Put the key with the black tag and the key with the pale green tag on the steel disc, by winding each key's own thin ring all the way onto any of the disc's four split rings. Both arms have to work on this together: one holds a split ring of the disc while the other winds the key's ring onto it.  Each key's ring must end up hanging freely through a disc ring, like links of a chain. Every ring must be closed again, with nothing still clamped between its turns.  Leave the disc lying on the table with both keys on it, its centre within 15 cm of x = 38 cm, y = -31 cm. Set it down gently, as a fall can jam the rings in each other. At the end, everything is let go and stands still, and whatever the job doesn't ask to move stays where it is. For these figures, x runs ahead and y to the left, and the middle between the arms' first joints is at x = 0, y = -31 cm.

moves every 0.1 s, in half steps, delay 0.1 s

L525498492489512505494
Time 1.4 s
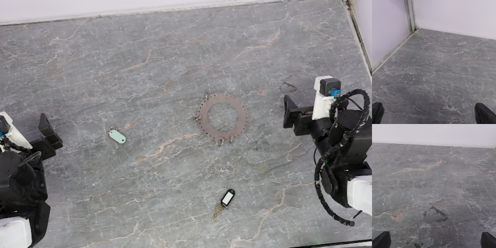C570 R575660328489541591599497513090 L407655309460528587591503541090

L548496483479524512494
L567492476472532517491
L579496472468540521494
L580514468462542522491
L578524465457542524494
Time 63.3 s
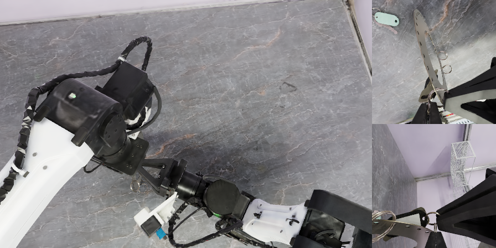C570 R478642283409496541511402516002 L473640284500600499591499459002

R507546491489500489499 L497494506521500494500
R507550493489500487499 L497496508521500494500
R507550495489500487499 L497496510520498496500
R506546497489502489499 L497492514525498494500
R505540494491500489499 L494488520522498496500
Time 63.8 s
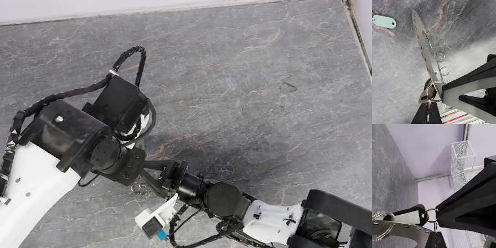C570 R478644282409496542512402518002 L473641281506600505591497458002

R503530494493498491499 L487486527522496500500
R500516496497500494499 L479488530518494506500
R500508498 L473494528515494512500
R500508498 L470496523513492513500
R502510500 L470496523513492513500
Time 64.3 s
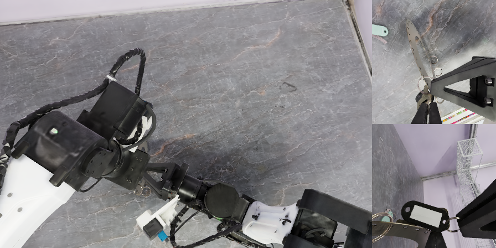C570 R479647281409500542510403521002 L476640281512599509590493456002

R502508500 L470496521511494513500
R502508500 L474496518509494511500
R502508500 L477496514507496511500
R502508500 L481496510507496509500
R502508500 L487496507504498504500
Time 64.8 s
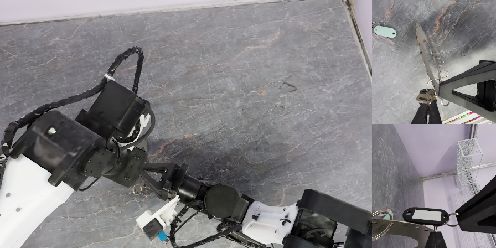C570 R479647281409500541510403521002 L474639283508599513591498458002

R502508500 L494498503
R502508500
R502506500
R502506500
R502506500
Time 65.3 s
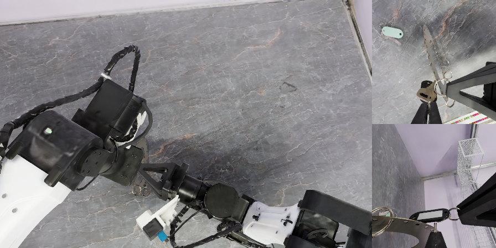C570 R479647281409501542509403521002 L473639284507599515591500459002

R500506500
R500506500
R500506500
R500506500
R500506500
R500506500
R500506500
R500506500
R500506500
R502500502 L500500500496500504500
R502494504502500498499 L500502500489500505500
R504488504 L502502500483500508500
R503482506504500496499 L502504500481500510500
R503476506 L499506494479500510500
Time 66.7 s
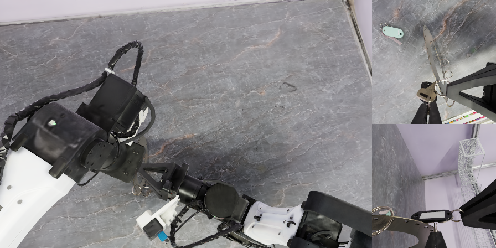C570 R479647281409502542507403521002 L473638285505599512591500459002

R503470506506498501499 L495506489479500510500
R502470504506498503499 L495504487481500506500
R500464504508498505499 L495504489481500506500
R501458506509498507499 L495504491479500508500
R499458506509498507499 L497504492483500506500
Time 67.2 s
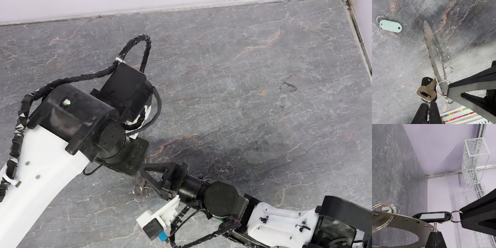C570 R479647281409507542502402521002 L473639285501600503591500459002

R499458506507498509499 L497506492487502505500
R497458506507498511499 L495506487490502503500
R498458504507498513499 L497504490492502503500
R498458504507498513499 L497502494494500501500
R497458506507498513499 L499504494494500501500
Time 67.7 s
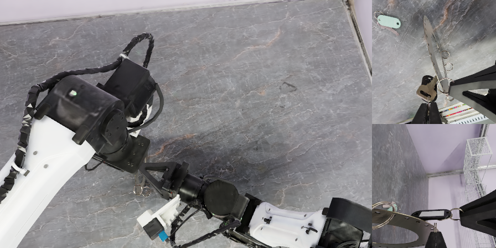C570 R480647282410509542500402520002 L473639285499600499591500459002

R496460504507498513499 L498504496
R496460504507498513499 L498504498
R494460499507498513499
R494460501507498513499
R496464502507500513499
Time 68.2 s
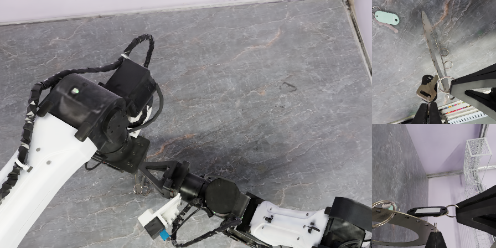C570 R480646282409508541500402520002 L473640284499600496591500459002

R496470504507500511499
R498480502505500509499
R498488502
hold
hold
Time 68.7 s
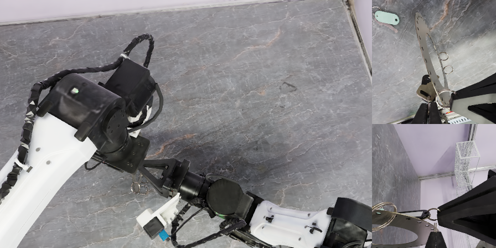C570 R479642282409501541506402517002 L473640284499600496591500459002

R500506500
R500508500
R500508500
R500508500
R500508500
R500508500
R500508500
R500508500
R500508500
R500508500
R502506500484502502499 L476506504
R504502498471502507499 L451514507
R506500499459504510499 L433528507
R508498497451504511499 L431536507
